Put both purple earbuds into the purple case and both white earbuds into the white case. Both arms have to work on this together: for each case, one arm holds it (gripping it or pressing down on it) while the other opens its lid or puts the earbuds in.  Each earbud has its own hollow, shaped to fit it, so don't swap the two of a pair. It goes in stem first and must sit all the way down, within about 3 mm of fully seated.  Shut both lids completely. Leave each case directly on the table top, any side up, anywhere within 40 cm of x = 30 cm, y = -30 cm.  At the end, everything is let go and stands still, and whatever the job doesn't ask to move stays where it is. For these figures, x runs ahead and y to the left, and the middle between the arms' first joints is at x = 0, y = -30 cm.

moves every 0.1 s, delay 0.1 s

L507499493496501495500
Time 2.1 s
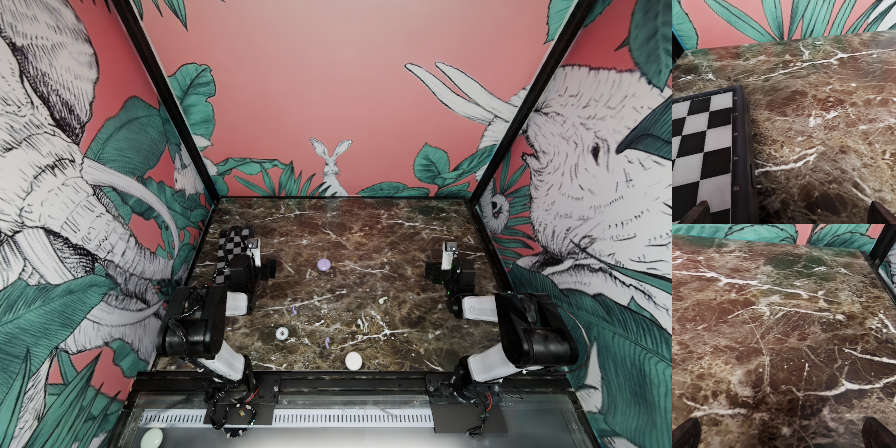C550 R594707382510548587599491493093 L434705385498543590599511497093

L514497486492503491500
L526493473485504483500
L537489464480506478500
L546493454471505475495
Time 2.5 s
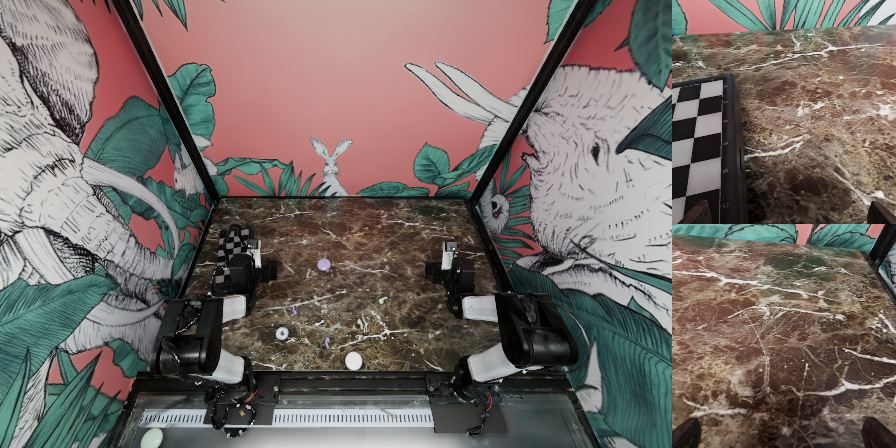C550 R594707382510548587599491493093 L439702379505550586600500494093

L551497447464504474495
L554505437457501476485
L554510429452499480488
L553514423451495486482
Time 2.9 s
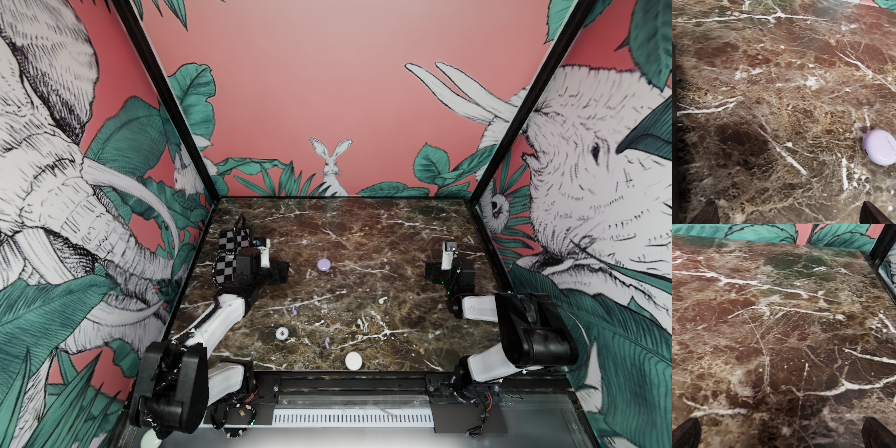C550 R594707382510548587599491493093 L454697368521567571597479491081

L549513421452492492488
L545513421455488499482
L539514424458485505488
L534515429463482512482
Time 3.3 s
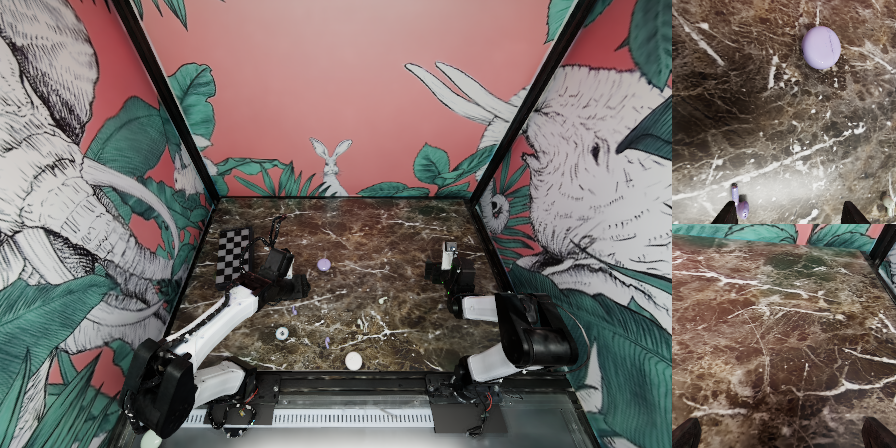C550 R594707382510548587599491493093 L478699344529590532595468503055

L530514433468480516488
L525512442475480518493
L521511449481480519500
L513512461487482518500
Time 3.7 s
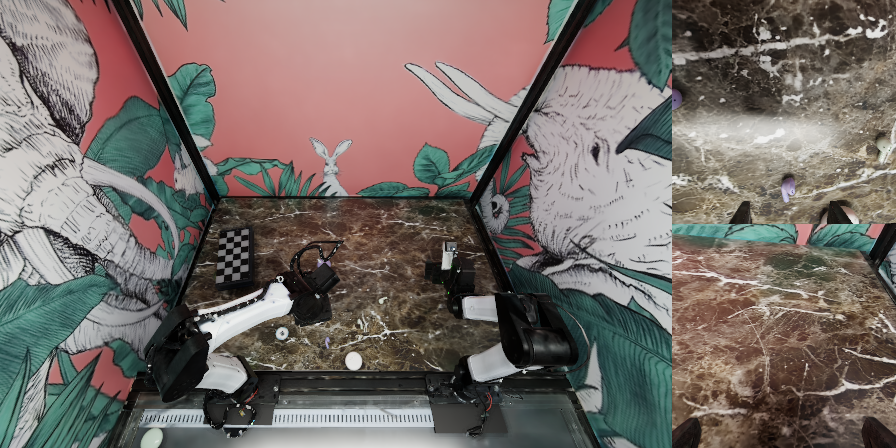C550 R594707382510548587599491493093 L492704324514599507597485517044

L508513469491484517500
L498514483495487513500
L493515492497490509500
L490509499499493506500
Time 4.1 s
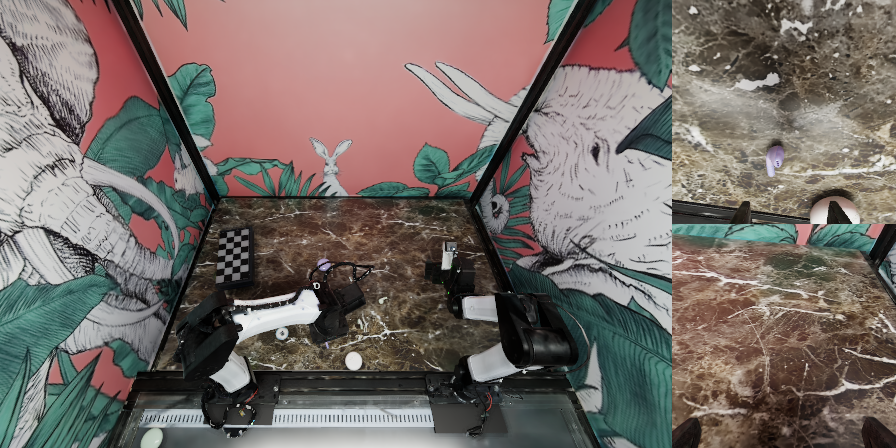C550 R594707382510548587599491493093 L497709317504600500596496528044

L490506500500496505500
L489504499500497505500
L488504499499498506500
L488504499499498506500
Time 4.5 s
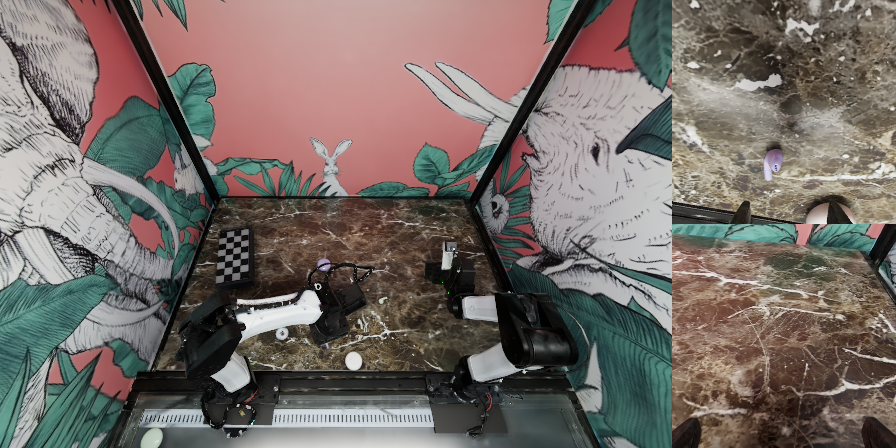C550 R594707382510548587599491493093 L497709317504600501595496530044

L488504499499499506500
L488503498499499506500
L490502498499499505500
L492501498499499503500
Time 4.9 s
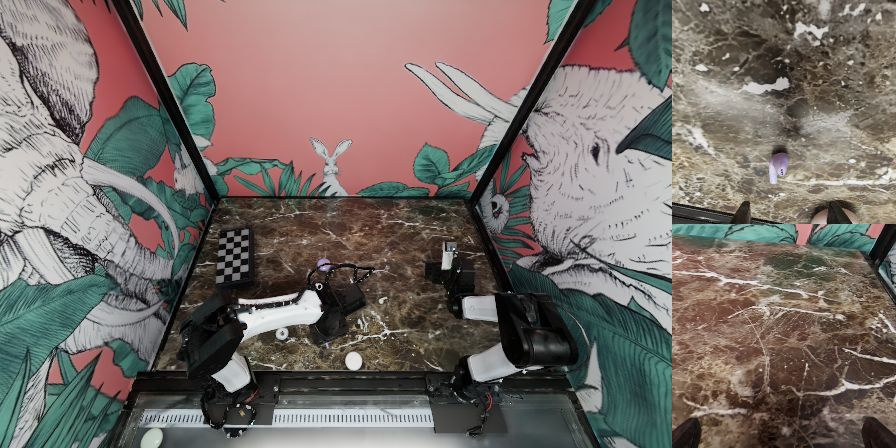C550 R594707382510548587599491493093 L496710317501600501595499531044

L495501499
L498500500
L500499500
hold
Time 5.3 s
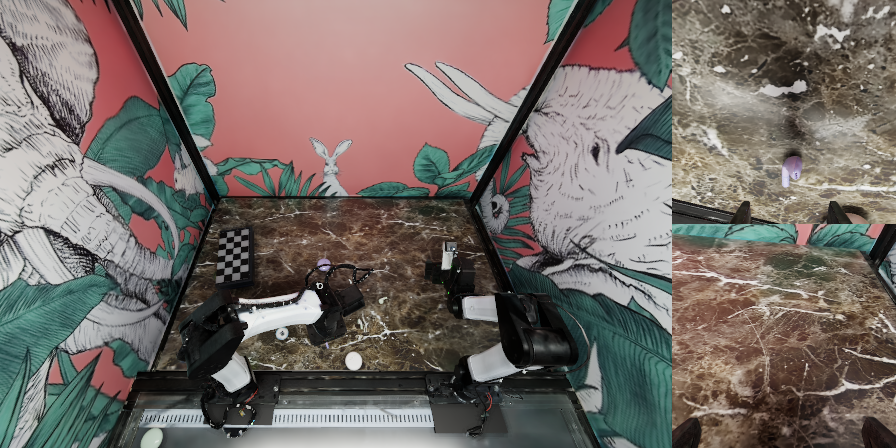C550 R594707382510548587599491493093 L494711317499600500595501531044

L502499500
L502499500
L502499500
L502499500
L502499500
L502499500
L502499500
L502499500
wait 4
L501504502
L502509504
L502514504
L500519503
L498522502
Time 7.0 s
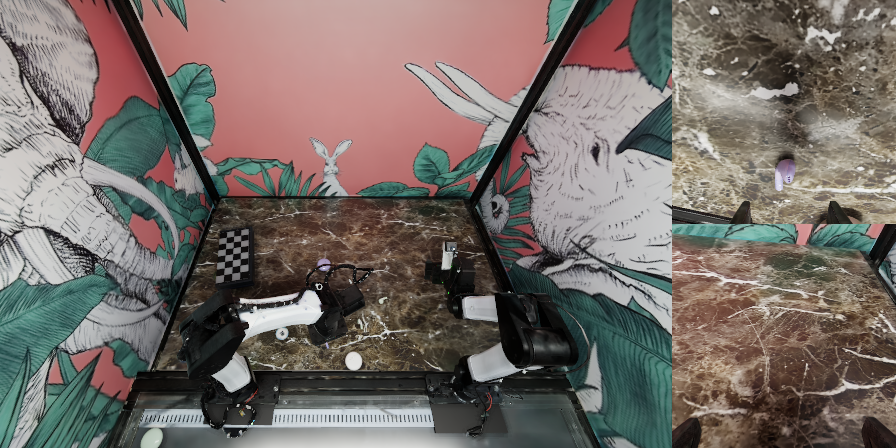C550 R594707382510548587599491493093 L495712317501600501595499531044

L498521502
L499518502
L500516502
L499514502
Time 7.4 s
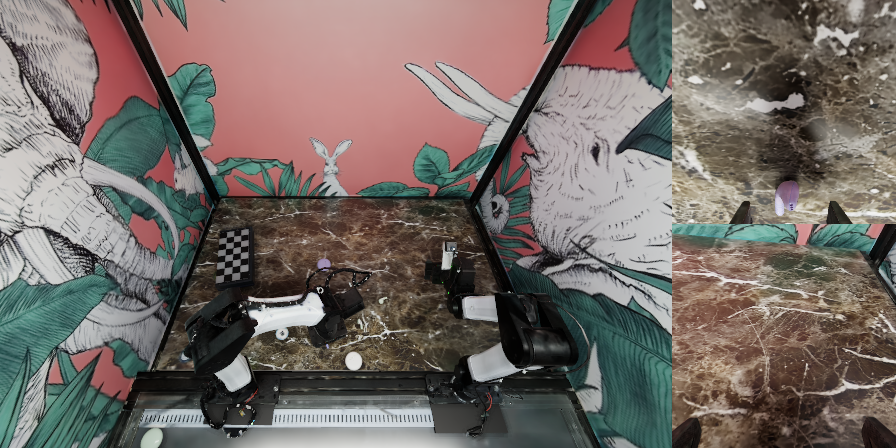C550 R594707382510548587599491493093 L495717317500600500595500532044

L498512501
L497509501
L497508501
L497507500
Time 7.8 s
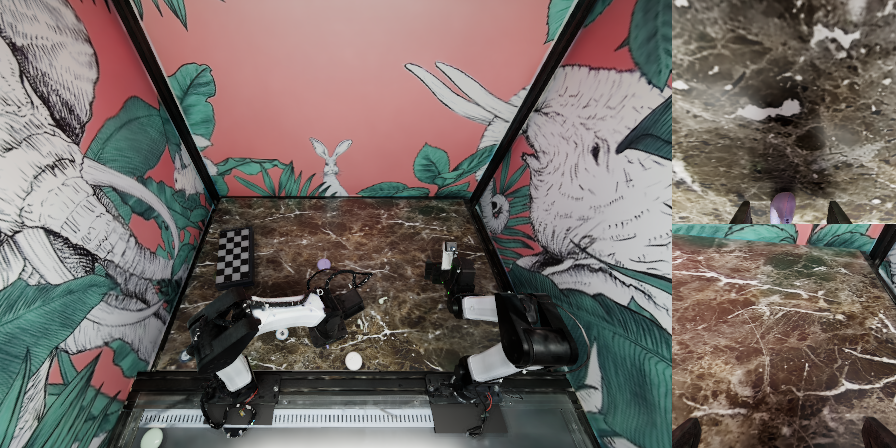C550 R594707382510548587599491493093 L496718318501600501595499532044

L496507500
L495507499499500502495
L495506499499500502495
L496505499499500502494
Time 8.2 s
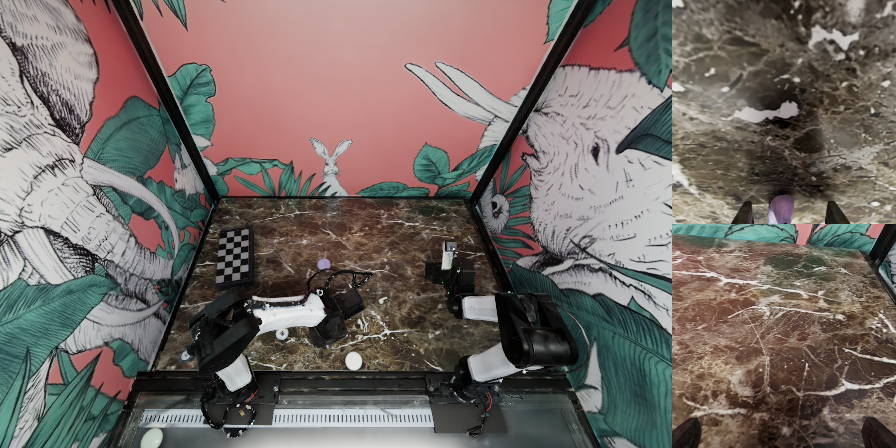C550 R594707382510548587599491493093 L495719318500600501595499532040

L498503501500500501494
L499501501500500500494
L500500501500500500494
L500500500500500500494
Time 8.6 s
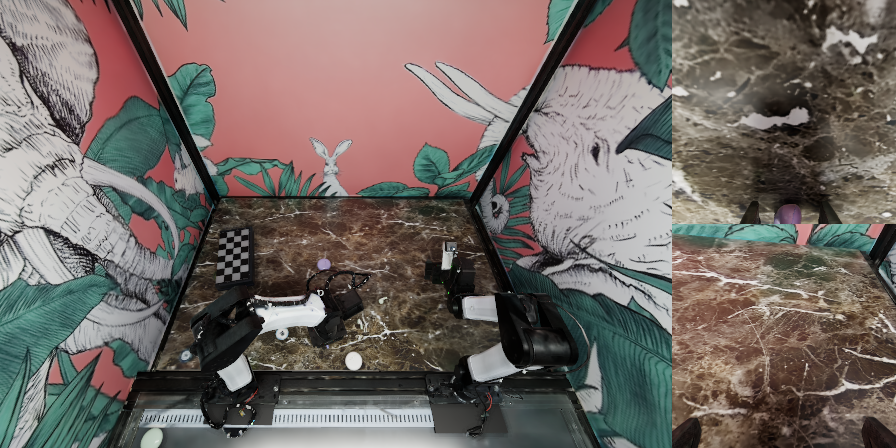C550 R594707382510548587599491493093 L495720318500600500595500532033

L500500500500500500494
L500500500500500500494
L500500500500500500494
L500500500500500500494
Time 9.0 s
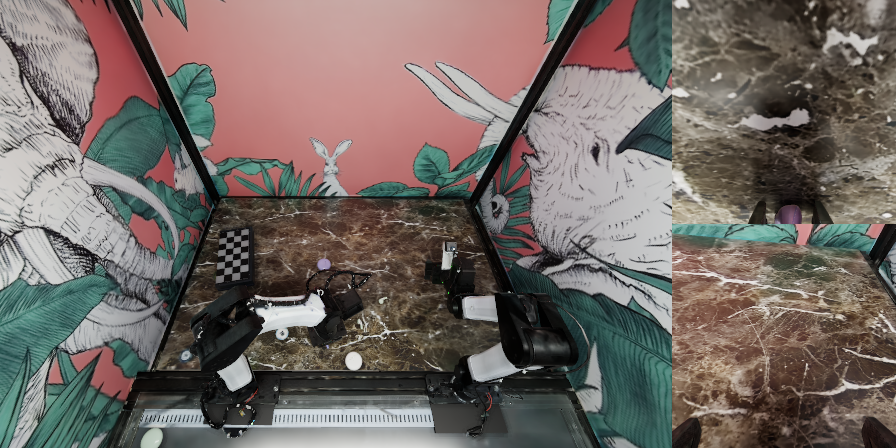C550 R594707382510548587599491493093 L495720318500600500595500532025

L500500500500500500494
L500500500500500500494
L500500500500500500494
L500500500500500500494
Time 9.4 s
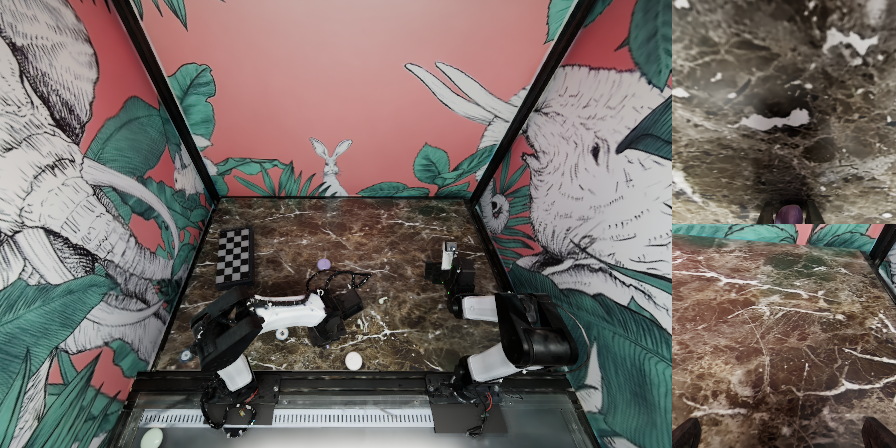C550 R594707382510548587599491493093 L495720318500600500595500532017

L500500500500500500495
L500500500500500500495
L500500500500500500495
L500500500500500500507
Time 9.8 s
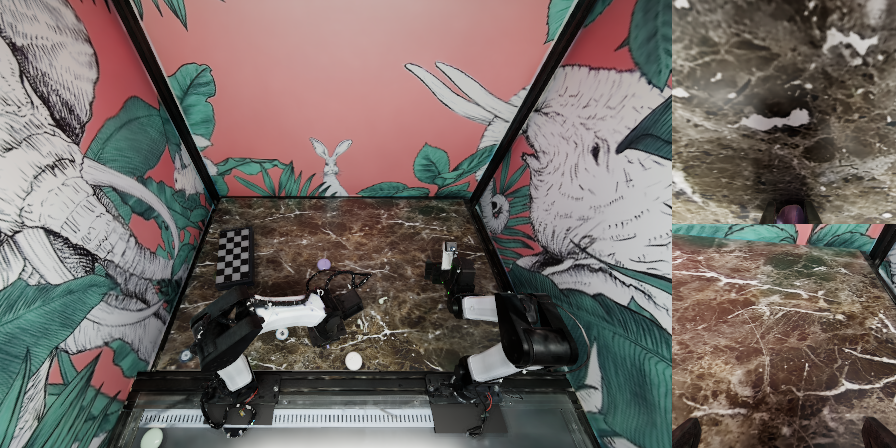C550 R594707382510548587599491493093 L495720318500600500595500532015

hold
hold
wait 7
L500493500500505500500
L500487500500509500500
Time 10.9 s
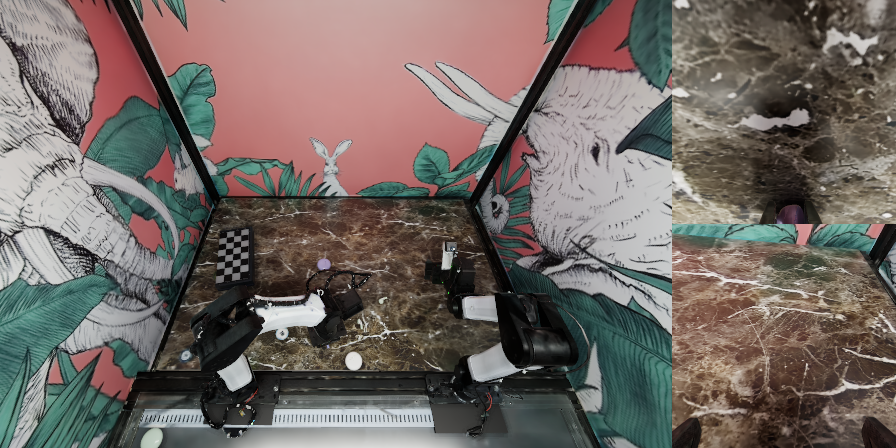C550 R594707382510548587599491493093 L495720318500600500595500532015

L501485500500520500500
L502483500500529500500
L504484501501537499500
L504485501501542498500
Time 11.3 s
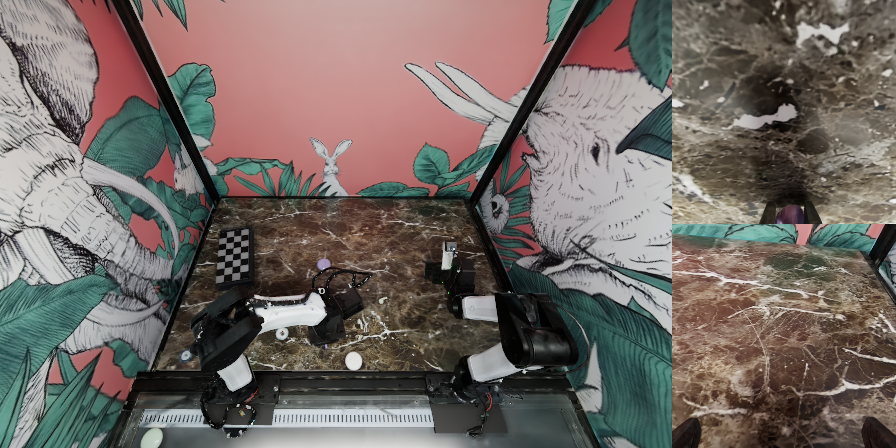C550 R594707382510548587599491493093 L494719317498600499599502510015

L505487500501545498500
L506487500501547497500
L508488500501545497500
L508490500501542497500
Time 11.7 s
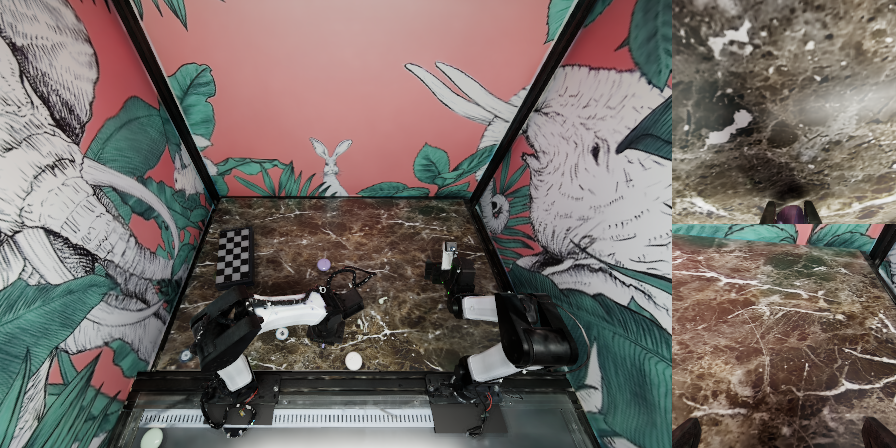C550 R594707382510548587599491493093 L493718317497600499595502469015

L508492500502536497500
L508494500502532497500
L508499501502524497500
L507503501502517497500
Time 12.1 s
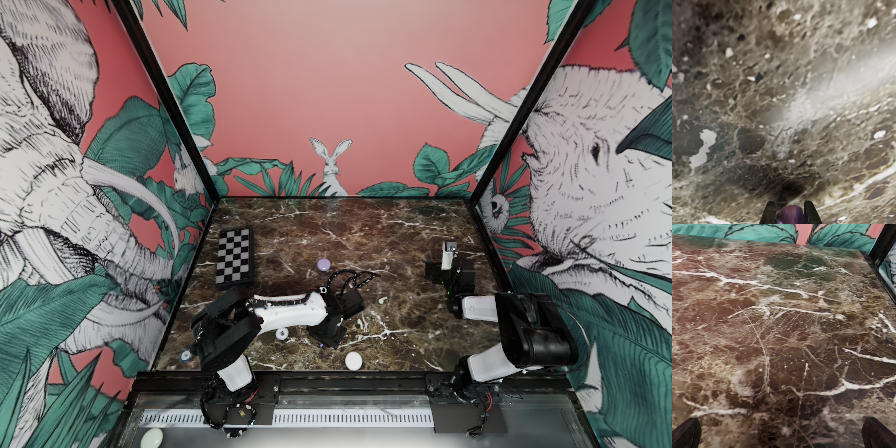C550 R594707382510548587599491493093 L494718317497600499582501443015

L507503501502510497500
L505503500501506498500
L504501500501504499500
L504500500501503499500
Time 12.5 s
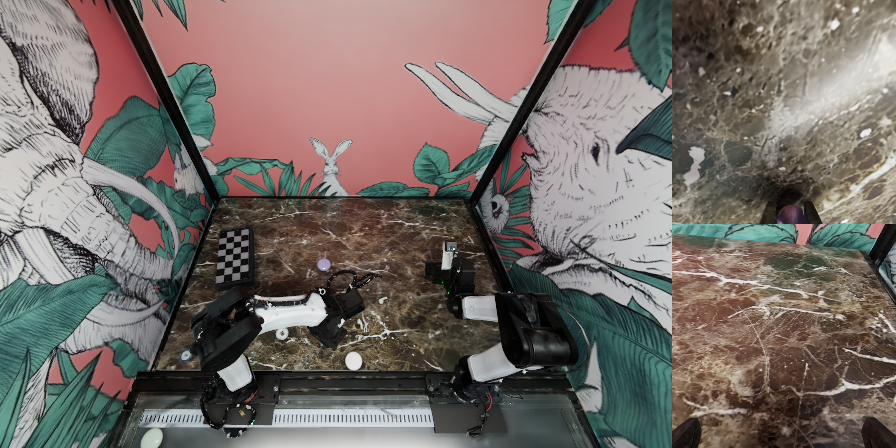C550 R594707382510548587599491493093 L495719317499600500576501435015

L504500500
L504500499
L503500500
L502500500
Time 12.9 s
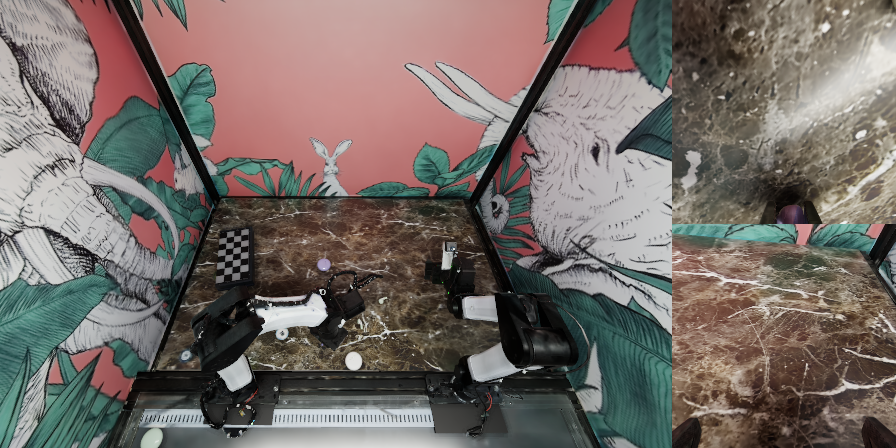C550 R594707382510548587599491493093 L495719317500600500575500434015

hold
hold
hold
L500499500500500500529
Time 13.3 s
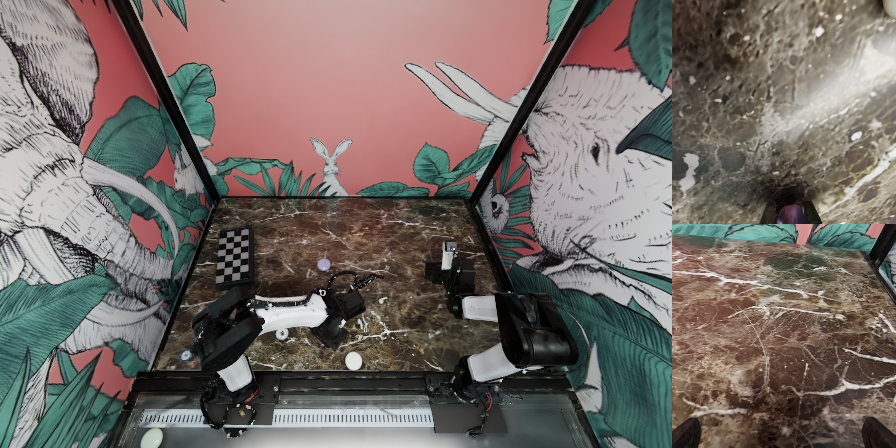C550 R594707382510548587599491493093 L496719317500600501575500434015

L500499500500500500529
L500499500500500500517
L500498500
L500485500
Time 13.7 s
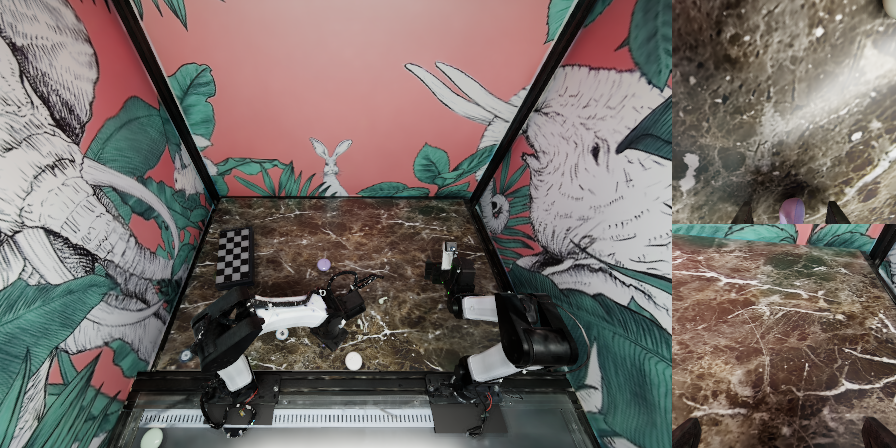C550 R594707382510548587599491493093 L496719317500600501575500434042

L500472501
L499465523499505496500
L498461545499510491500
L494469566499516487510
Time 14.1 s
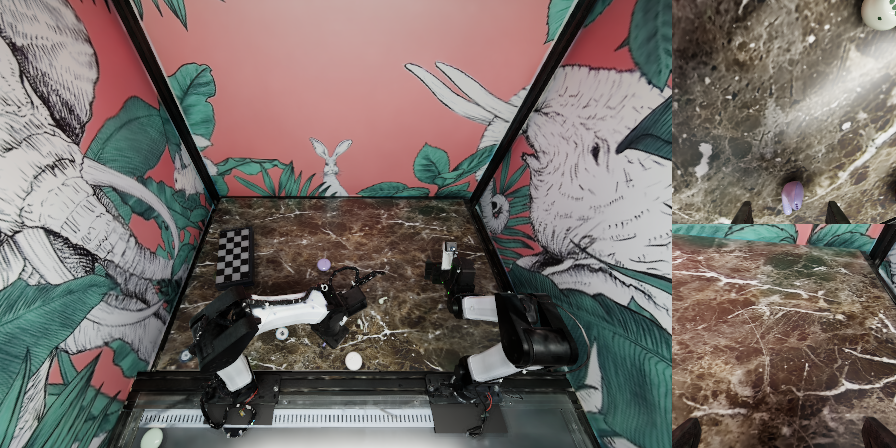C550 R594707382510548587599491493093 L496714320500600500573500432042

L492478573499521486510
L496487572501527485514
L499493572502530485510
L501492572506530484514
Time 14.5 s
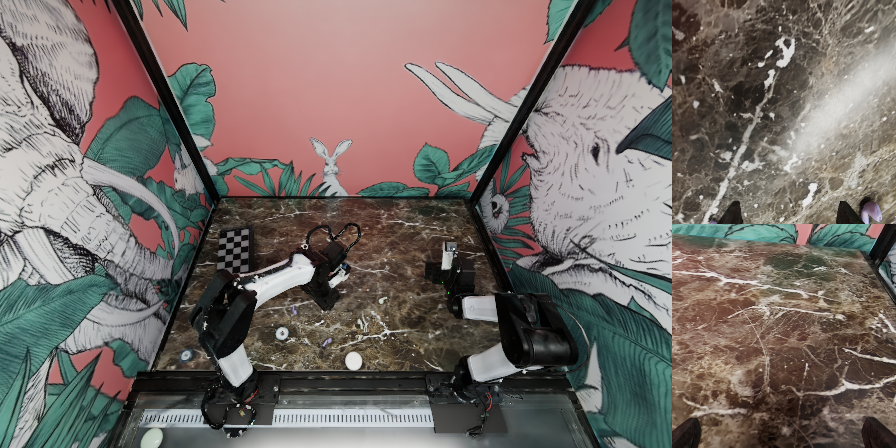C550 R594707382510548587599491493093 L491708349512599501562493422060

L503490575509530482510
L504489571512528483511
L506491567513526484506
L508496555513523486500
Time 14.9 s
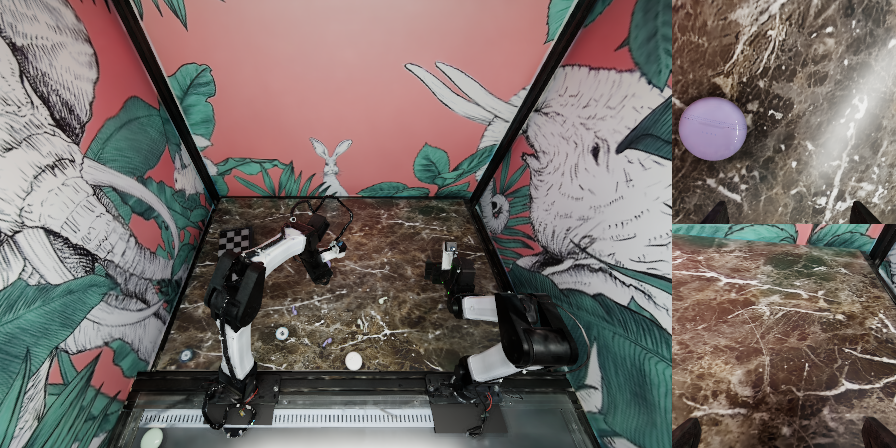C550 R594707382510548587599491493093 L488707369523597504544493411073

L508501547512519488500
L509507530508514490500
L509510518505509492500
L509505510504505493500
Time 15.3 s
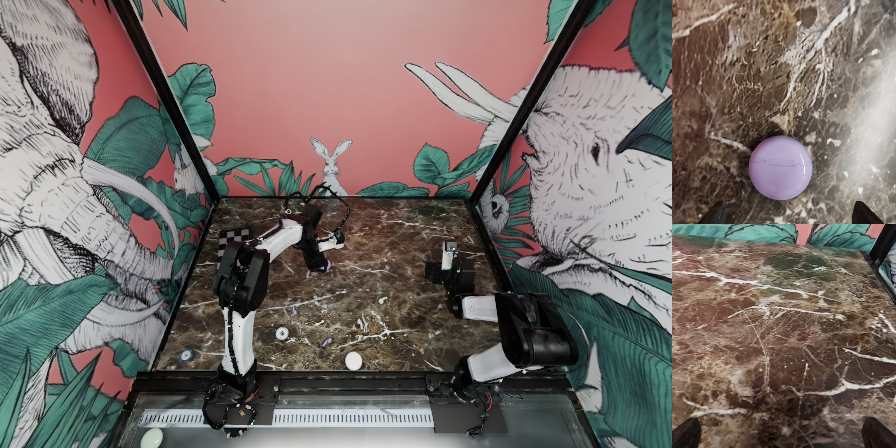C550 R594707382510548587599491493093 L488711382530595508529499404074

L509499508503503493500
L507498505501502494500
L506498503500501494500
L506498502500501494500
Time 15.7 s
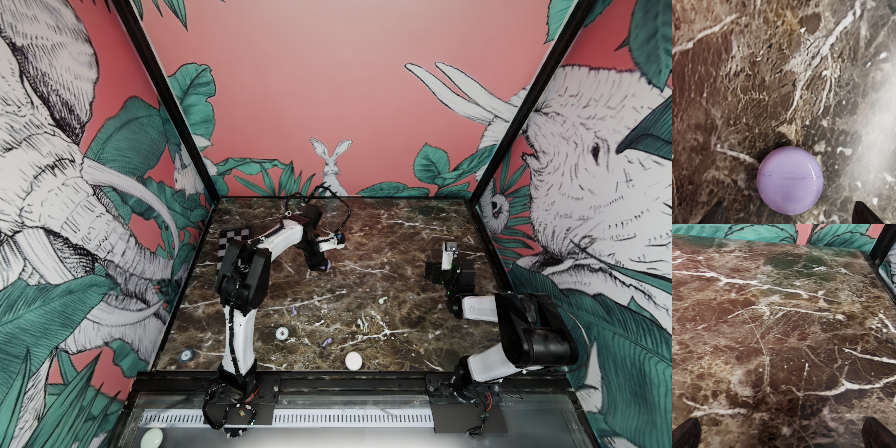C550 R594707382510548587599491493093 L489711383531594510526501403074

L506498502500500494500
L504499502500500496500
L502500501
hold
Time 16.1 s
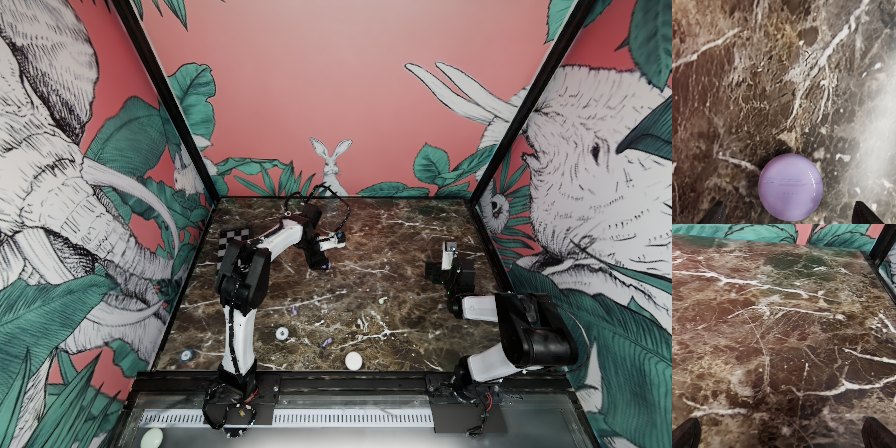C550 R594707382510548587599491493093 L490711384535593510526501403074

hold
hold
hold
L499502499
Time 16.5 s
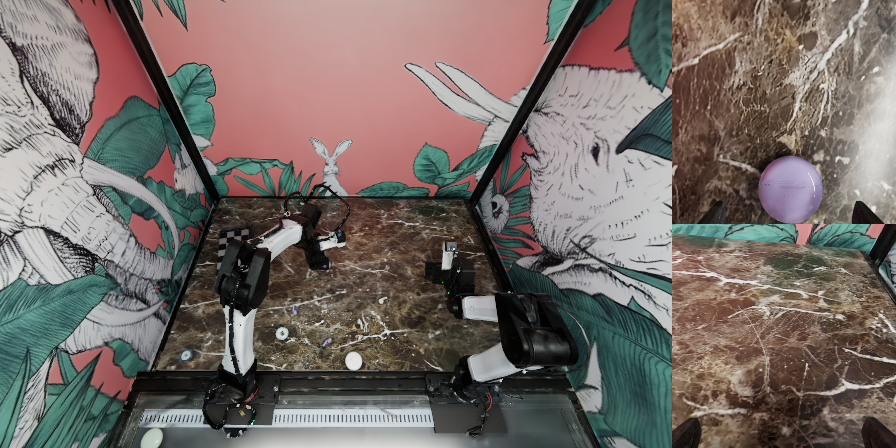C550 R594707382510548587599491493093 L491711384536593510525500403074

hold
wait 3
L499504500500501500500
L498508500
L498512500500502500500
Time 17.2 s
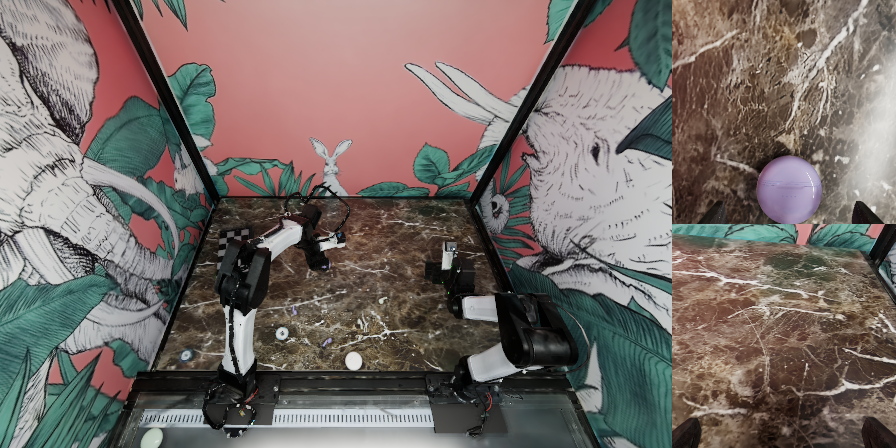C550 R594707382511548587599491493093 L491712384536593509526500403074

L498513500500503500500
L500513501501503500500
L501514501501503499500
L502512501
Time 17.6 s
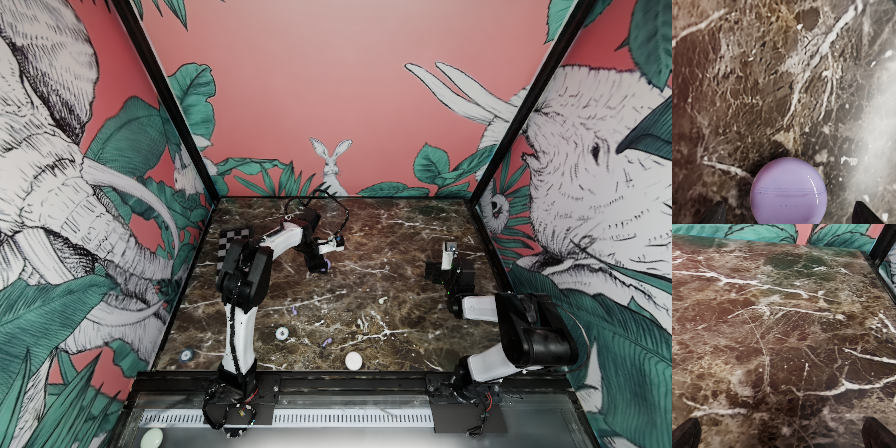C550 R594707382511548587599491493093 L490716383535593508525499403074

L502510502
L502506502
L502504503
L501502502
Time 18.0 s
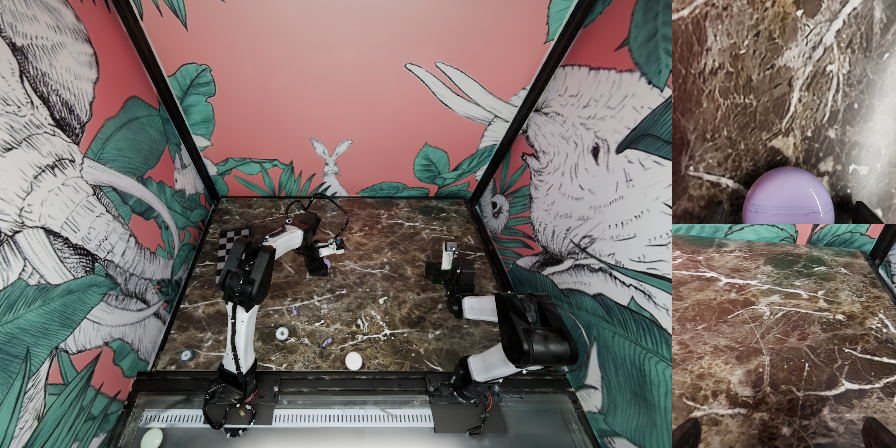C550 R594707382511548587599491493093 L490720383535593508524499403074

L501501501
L501500500
hold
L501500499500501500491
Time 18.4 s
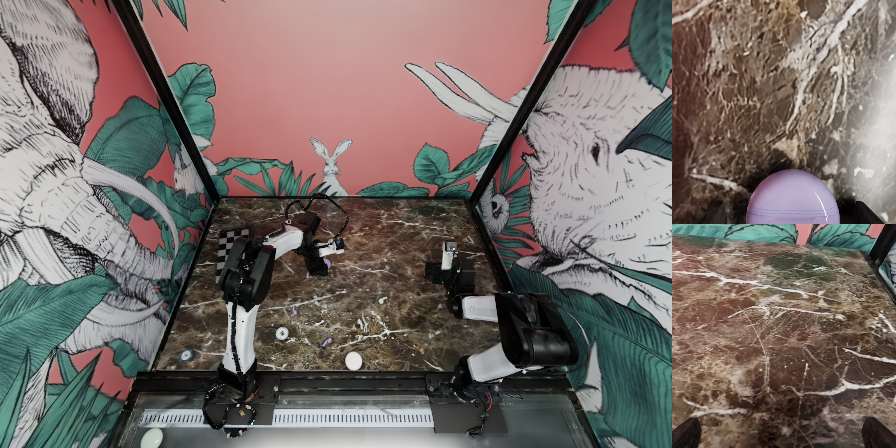C550 R594707382511548587599491493093 L490720384536593508524500403074

L501500499500501500491
L501500499500501500482
L501500499500501500482
L501500499500501500482
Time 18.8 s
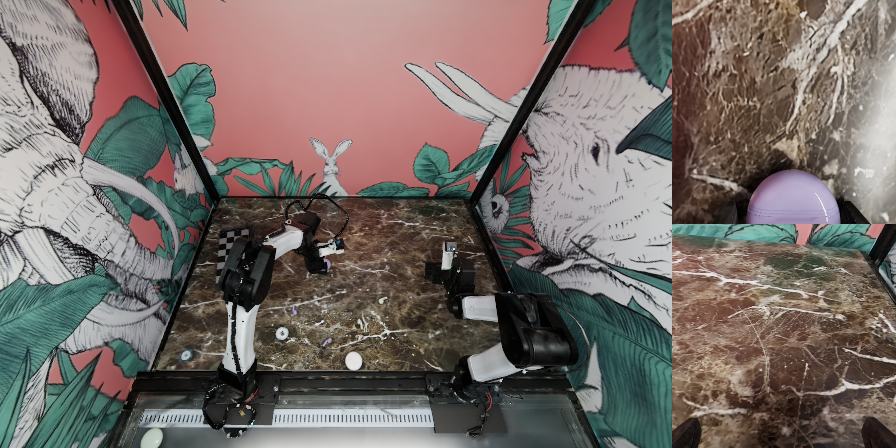C550 R594707382510548587599491493093 L490720384536593508523500403052

L501500499500500500482
L501500499500500500482
L501500499500500500491
L501500499500500500491
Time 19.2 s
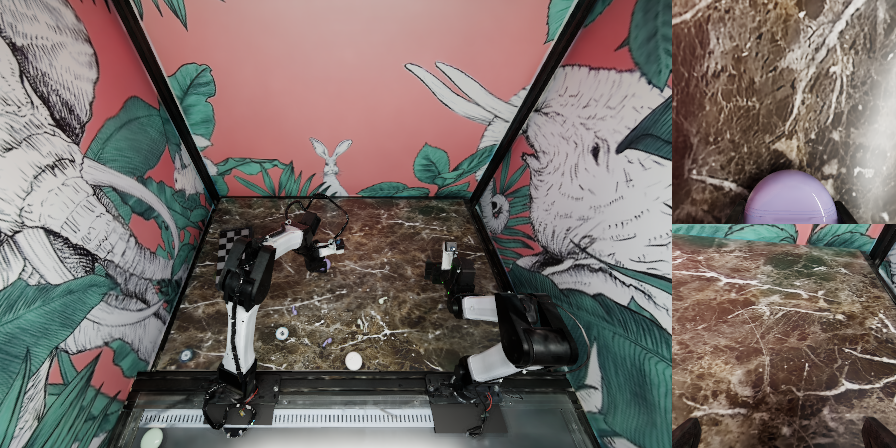C550 R594707382511548587599491493093 L490720384536593508523500403049

L501500500500500500491
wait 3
L500487500
L500475501
R479497503499496509500 L516466502503507492490
R458494505498491518500 L533458505507514484490
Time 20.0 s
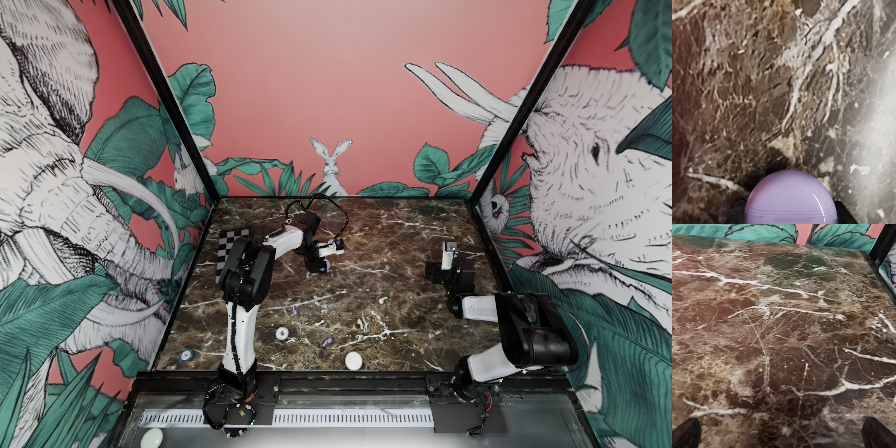C550 R594707381510548587599492493093 L490719383536593506522498403049

R435489504496487528487 L550461506512522475490
R423483503495485535487 L560466505515527470490
R418480496491485538479 L563469503518530467490
R418480489487485539486 L563472502520531465490
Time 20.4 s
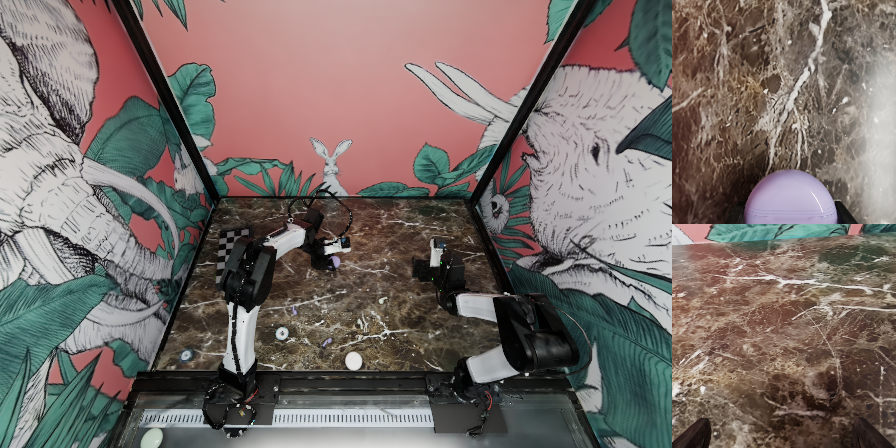C550 R573704383484551585598518507075 L503712382558582503501503400049

R421481480483485537480 L557476497520531465490
R423480474480486536486 L552479491520531465490
R431481471479487532484 L545478488520529467490
R437481470479488529491 L540475487520527469490
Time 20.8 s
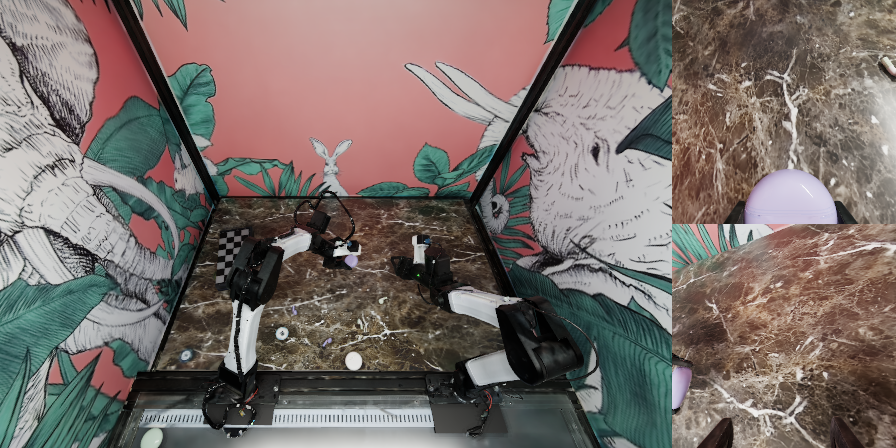C550 R552700378458553574587547516053 L517710381578563496480519404049

R448485474480490524500 L532474488518523472490
R454487479482492520500 L525475489516519475490
R465493490487495514500 L516481493512513482490
R474500499492497509500 L510486496508509488490
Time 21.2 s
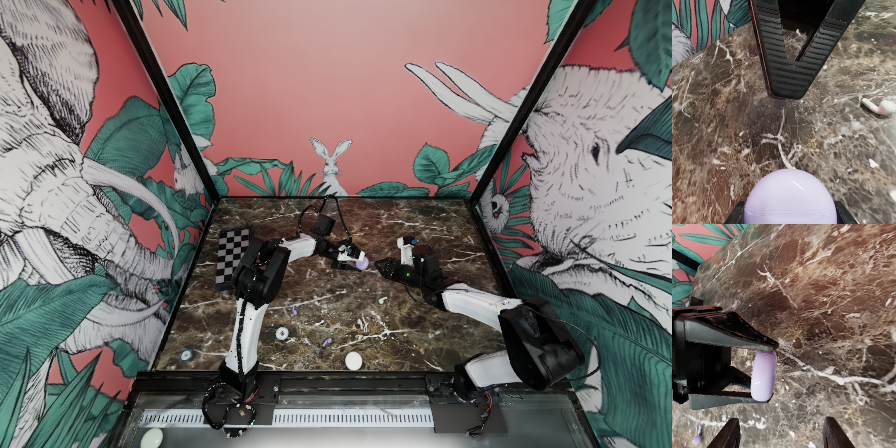C550 R536697371440553559572568513047 L525706377589544487468538413049

R482508505495498505500 L506489499506505493490
R485508509498499504500 L505491499504504495490
R483502513501499504500 L504492500503503496490
R481498515503499504500 L504493500502502497490
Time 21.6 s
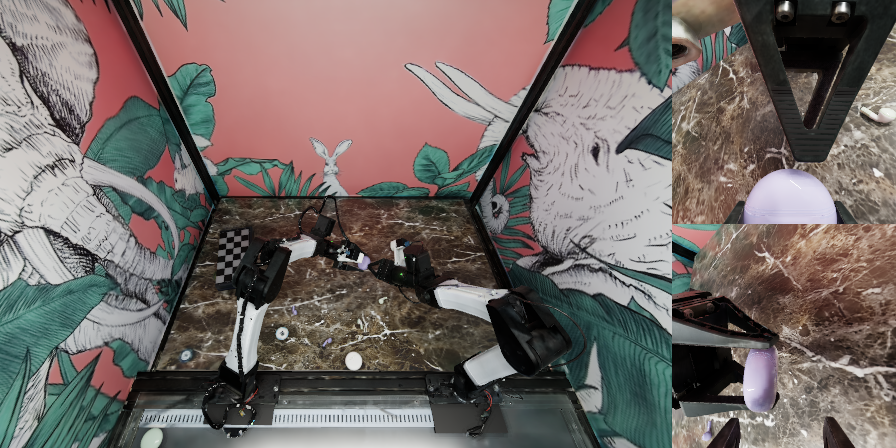C550 R531703371437556554570571507047 L526704376591539484466544417049

R483496515504499504500 L503494501502501497490
R486496514504499503500 L503495501
R491494511504500502500 L501497502
R492492509503500502500 L500498501
